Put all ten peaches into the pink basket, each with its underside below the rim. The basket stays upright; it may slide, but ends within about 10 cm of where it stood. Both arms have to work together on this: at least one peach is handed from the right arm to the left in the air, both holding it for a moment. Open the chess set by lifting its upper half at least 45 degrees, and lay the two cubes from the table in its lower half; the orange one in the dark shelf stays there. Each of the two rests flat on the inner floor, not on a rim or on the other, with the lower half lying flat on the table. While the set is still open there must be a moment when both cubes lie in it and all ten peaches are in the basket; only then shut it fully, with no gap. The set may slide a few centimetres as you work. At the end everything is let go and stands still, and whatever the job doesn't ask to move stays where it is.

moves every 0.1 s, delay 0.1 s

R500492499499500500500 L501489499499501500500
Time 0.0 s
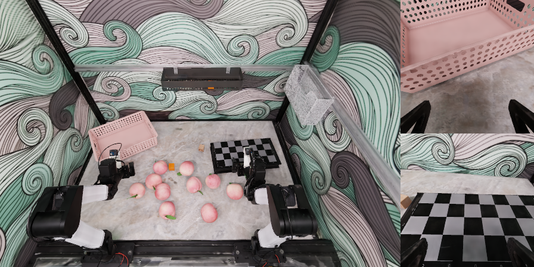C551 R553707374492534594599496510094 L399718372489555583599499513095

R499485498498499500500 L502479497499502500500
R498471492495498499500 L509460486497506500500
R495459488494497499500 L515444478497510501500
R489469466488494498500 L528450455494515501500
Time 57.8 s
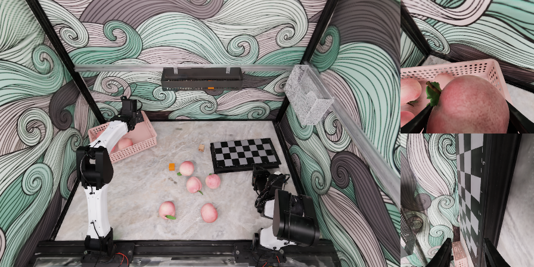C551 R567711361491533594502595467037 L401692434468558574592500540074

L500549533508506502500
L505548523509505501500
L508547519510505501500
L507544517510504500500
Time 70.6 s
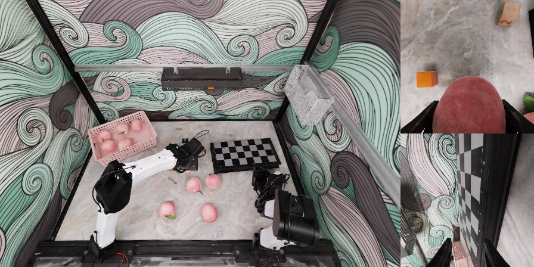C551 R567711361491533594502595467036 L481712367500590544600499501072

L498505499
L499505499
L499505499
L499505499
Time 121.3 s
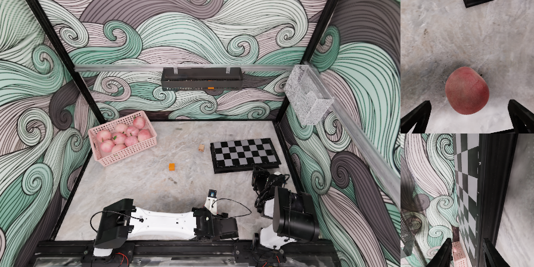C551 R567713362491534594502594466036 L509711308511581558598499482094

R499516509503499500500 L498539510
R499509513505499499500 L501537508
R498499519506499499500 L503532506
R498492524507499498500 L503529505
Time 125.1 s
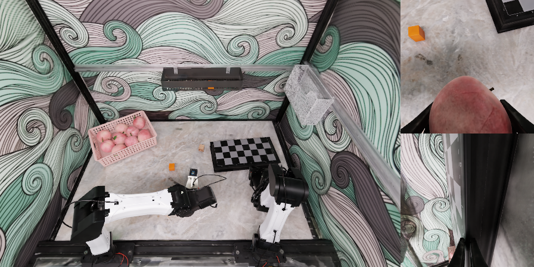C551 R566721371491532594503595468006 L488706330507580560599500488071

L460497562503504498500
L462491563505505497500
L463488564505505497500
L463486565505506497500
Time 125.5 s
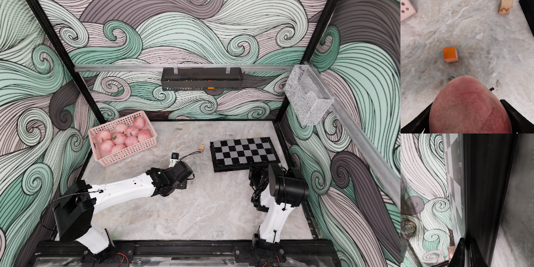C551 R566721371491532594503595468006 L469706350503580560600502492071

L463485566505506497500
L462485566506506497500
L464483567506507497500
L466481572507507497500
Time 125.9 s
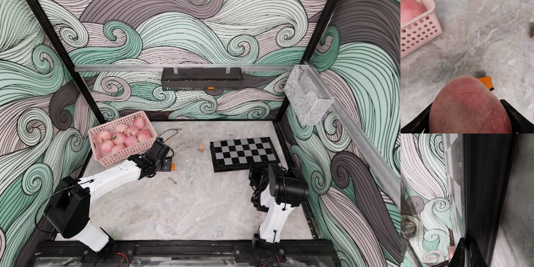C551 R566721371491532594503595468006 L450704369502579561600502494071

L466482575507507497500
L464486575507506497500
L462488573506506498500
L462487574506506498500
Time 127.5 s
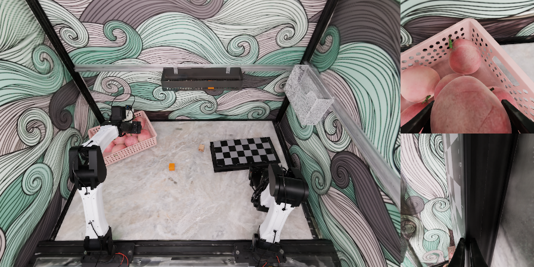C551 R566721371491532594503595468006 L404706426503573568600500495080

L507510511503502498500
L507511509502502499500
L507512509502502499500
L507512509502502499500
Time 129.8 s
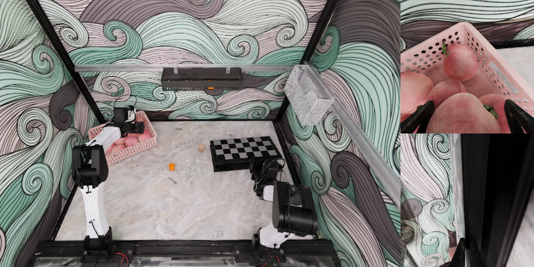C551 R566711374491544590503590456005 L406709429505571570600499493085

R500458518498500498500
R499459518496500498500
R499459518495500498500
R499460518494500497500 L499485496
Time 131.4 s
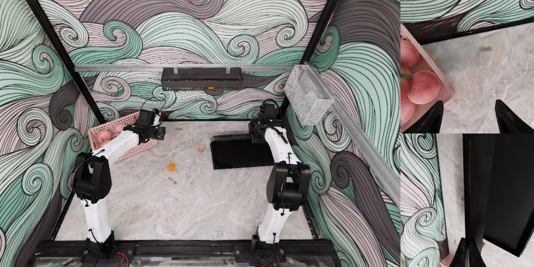C551 R564687397493583555506556417004 L447697408514573567598500480061

R499494506492499497500 L570511493509495497500
R499495503494499497500 L570520491507495497500
R499496502495499497500 L569525490505495498500
R500497499497499497500 L570520491506495497500
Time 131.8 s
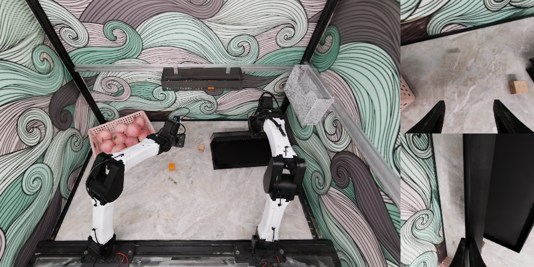C551 R564685400493587549506549413004 L473704402516569570597501477058

R500498498498499497500 L572512494508495496500
R500498497 L559511503509495496500
R500498497 L544516510508495496500
R500498497 L521517516506494497500
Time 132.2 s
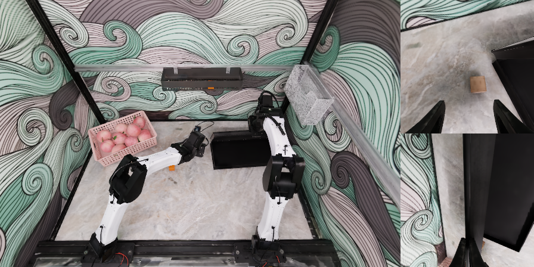C551 R564685401494588547506548412004 L497713397519567572596501474058

R500498497 L506514519505493497500
R500498497 L499502517505494497500
R500499498 L499492515506495496500
R501499498 L500487513506495496500
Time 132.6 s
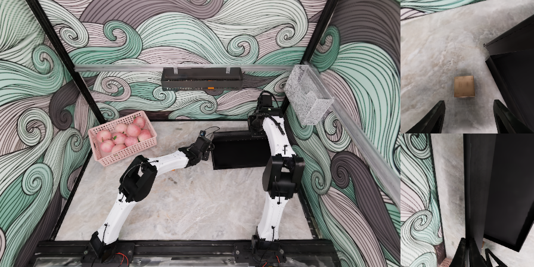C551 R563685400494588547506547412004 L501721398517567572597502475058

R501499499 L500488512505495497500
L499489510504496497500
L499491509504496497500
L498495507503497498500
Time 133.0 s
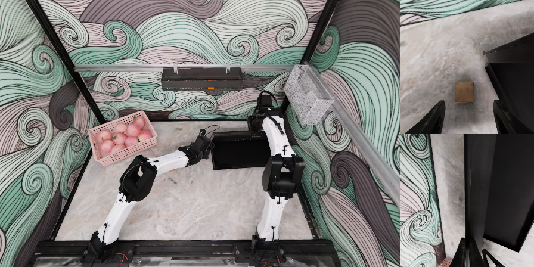C551 R563685400495588547507547412004 L502719400518565574597501476058

L498497505502497499500
L499498503
hold
hold
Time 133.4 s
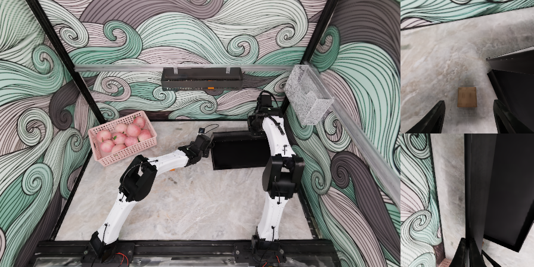C551 R563685400495588546507547412004 L501718401516563576598500479058

hold
hold
L500510503
L499518508
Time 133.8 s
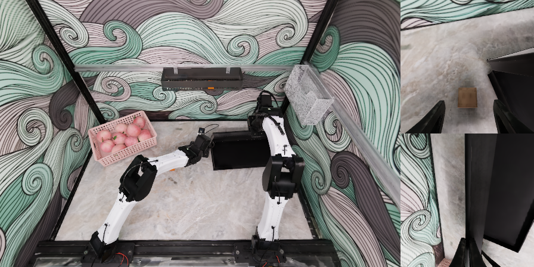C551 R563685400495589546508547412004 L501718401516563576598500479058

L500525512
L500529514
L502522512
L504515509
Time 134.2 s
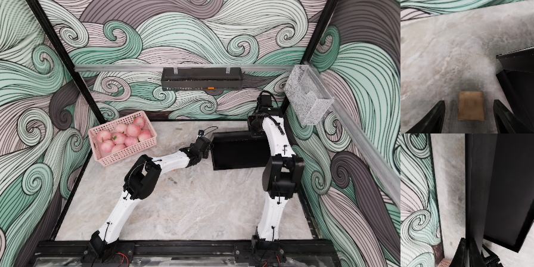C551 R563685400495589546508547412004 L500727405514564576598501481058

L506507506501503499500
L507502505501503499500
L505503502500503500495
L503503501499503500495
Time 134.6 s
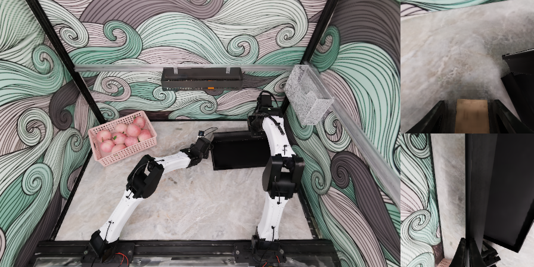C551 R563685400495589546508546412004 L501730407514563577598500482057

L502503500499503500490
L502503499499503500490
L502503499499503501490
L503503498499503501490
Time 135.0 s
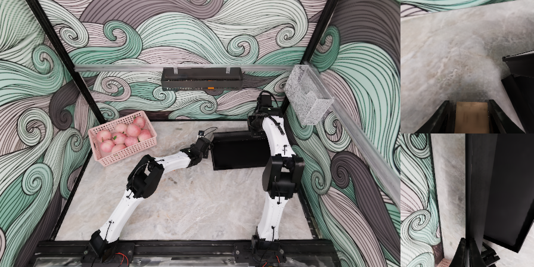C551 R563685400495589546508546412004 L501730407515562577598499482044

L502503498499503501490
L502503499499502501490
L501503499499501501490
L499503499499501501490
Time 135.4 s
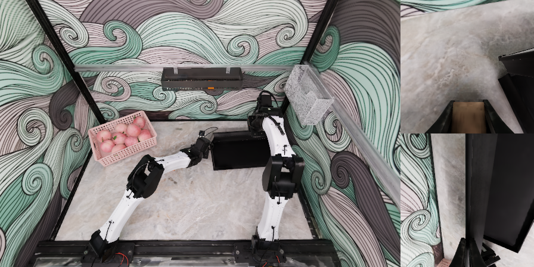C551 R563685400495589546508546412004 L502730407516562576598499480031

L499503498499500501490
L499503498499500500495
L499503498499500500495
L499503498499500500495
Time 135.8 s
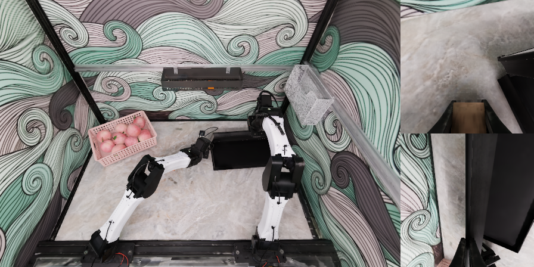C551 R563685400495589546508546412004 L502730407517562576598500479029

L499502498499500500505
L498488493499501500500
L496473488499502500500
L495454479499504500500
L494434473500505500500
L496414471503506498500
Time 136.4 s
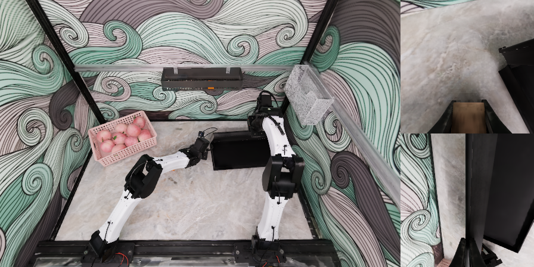C551 R563685400495589546508546412004 L499728404517566574597501477029

L497400471505506497500
L506403465505510496500
L513413459504513497500
L536457459503519499500
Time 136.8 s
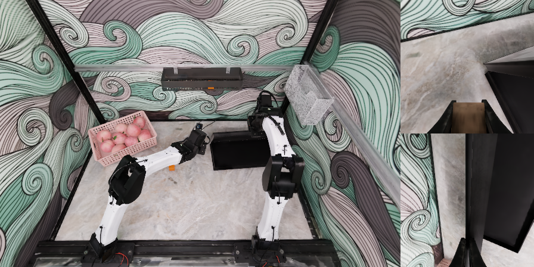C551 R563685400495589546508546412004 L499703396523563574596499471029

L555494463503524500500
L570526471503526500500
L577539480503526499500
L579543488504525498500
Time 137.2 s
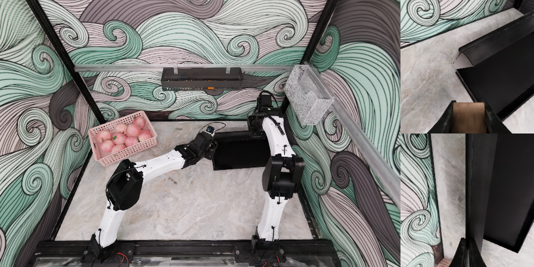C551 R563685400495589546508546412004 L514702385539562568587499451029

L581530493506525494500
L572517500508522491500
L563511505509520490500
L544507510508514492500
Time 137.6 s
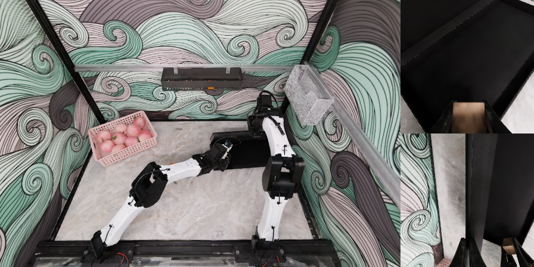C551 R563685400495589546508546412004 L535723383553564556573499432029

L530506512507510493500
L519500510505507494500
L513503507504505496500
L509502503502504498500
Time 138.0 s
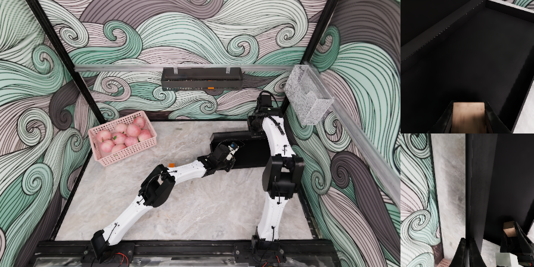C551 R563685400495589546508547412004 L544727386561558554567499425029

L505502501
L504501499501502500514
L503501498501501500512
L503501497501501500508
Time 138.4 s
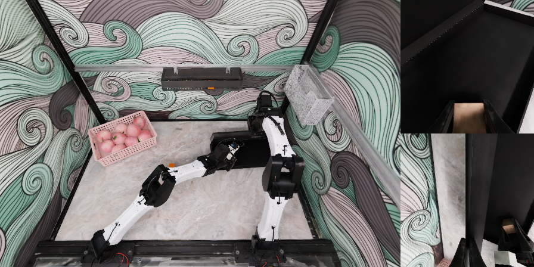C551 R563685400495589546508547412004 L545727387563556554566499424036

L503502498
L502501498
L502501498
L502501498
L502501498
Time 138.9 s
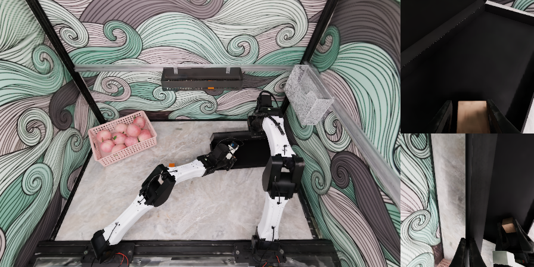C551 R563685400495589546508547412004 L544727387563556554566499424040

L502501498
L502501498
L501501498
L501501498
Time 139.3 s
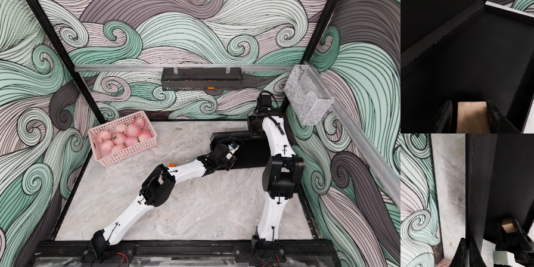C551 R563685400495589546508547412004 L544727387563556554565499424040

L501502498
L501502498
L500502499
L500502499
L499502499
L497497498
L495493496
L490484492
L485476487
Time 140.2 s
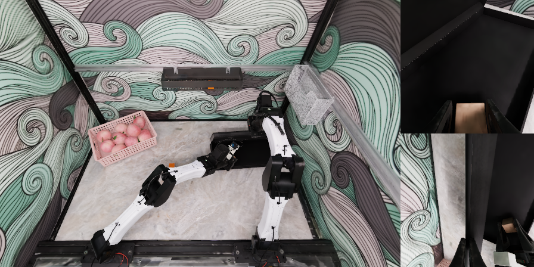C551 R563685400495589546508547412004 L545727387564554555565499424040

L480468482498500503500
L479459481
L479450482500502500500
L481441485501503498500
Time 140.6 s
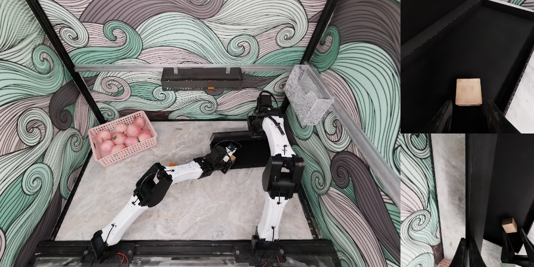C551 R563685400495589546508547412004 L539725381561559552565500424040

L465436489502507497500
L448433493503510496500
L428441496503513496500
L415447506504513495500
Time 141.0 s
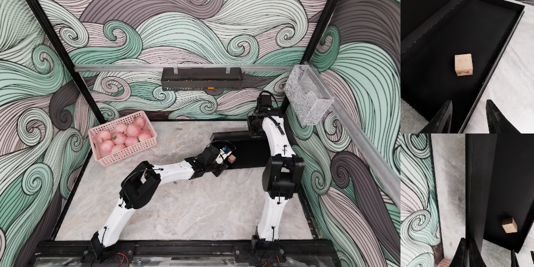C551 R563685400495589546508547412004 L527719372563564544558499419040

L412456507505515494500
L416462501505518494500
L421464496506521494517
L422465492506522495517
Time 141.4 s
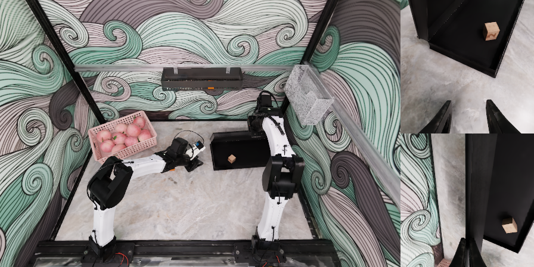C551 R563685400495589546508547412004 L495715375566566536551496414044

L420469489505523496510
L417474485504524497500
L431491483502523497500
L446506481501522498500
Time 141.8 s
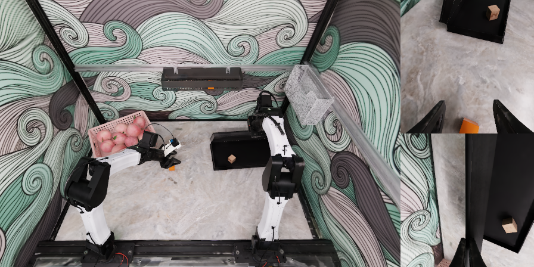C551 R563685400495589546508547412004 L467712376571565527537497407057

L476513482501518497500
L498518485501515497500
L506507491502510496500
L504496495502506496500
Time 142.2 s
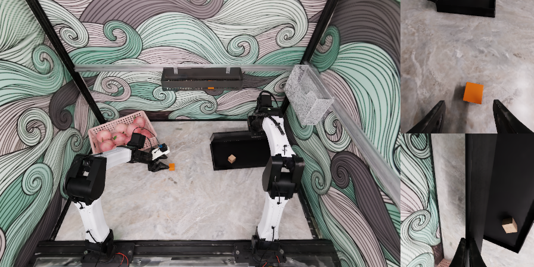C551 R563685400495589546508547412004 L457720373574566515524496403057

L503488498502503496500
L502487499502502496500
L502487499501501496500
L502487499501501496500
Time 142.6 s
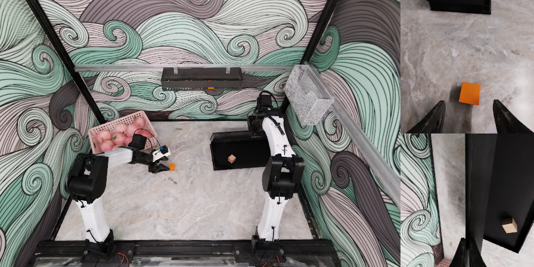C551 R563685400495589546508547412004 L457721372574565514521497402057

L501488500501501497500
L500489500
L499490501
L499491501
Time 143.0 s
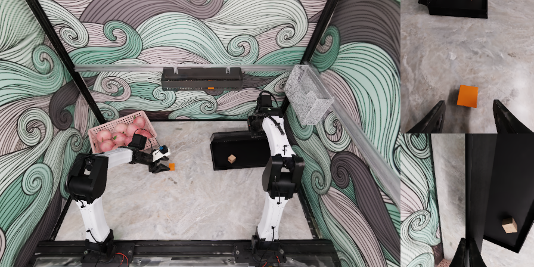C551 R563685400495589546508547412004 L458720372576563512519496402057

L499492501
L499494502
L499497502
L500499502
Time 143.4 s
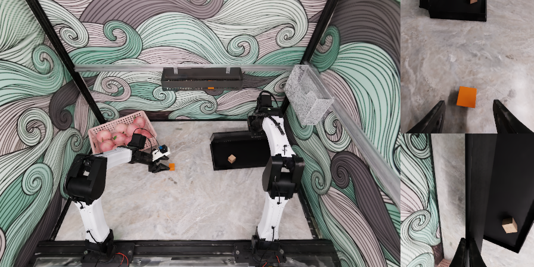C551 R563685400495589546508547412004 L458718371577563513519497402057

hold
L500499502
hold
hold
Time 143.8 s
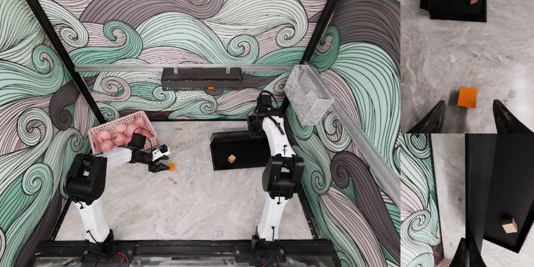C551 R563685400495589546508547412004 L458718372577563513519497402057

hold
L504509502500502500500
L508517503500504500500
L511527504500504500500
L513537502499503500500
L514537499
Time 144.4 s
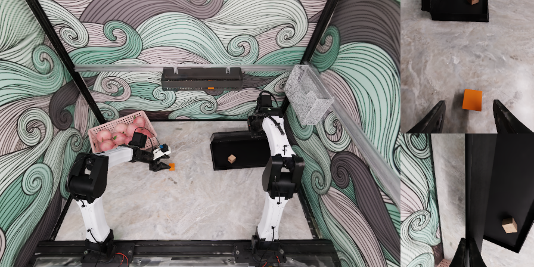C551 R563685400495589546508547412004 L459720373577563513517499402057

L513532499
L509527499
L505526497497499500500
L502524495496499501495
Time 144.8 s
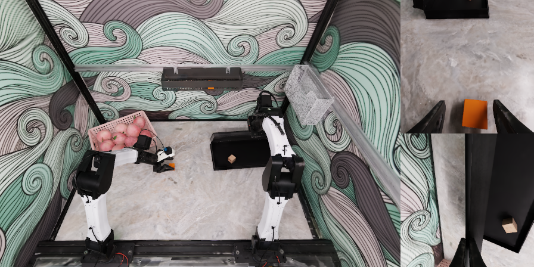C551 R563685400495589546508547412004 L463724375578562512515501401057

L501523494495499501495
L501522493495499501490
L501521493495499501490
L501521492495499501490
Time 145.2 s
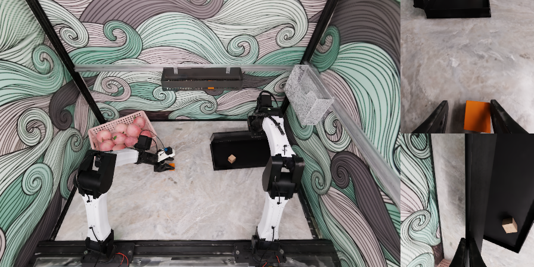C551 R563685400495589546508547412004 L463725375578561513515502401048

L501520492495499501490
L500518492495499501490
L499511496497499501490
L499503500499499501490
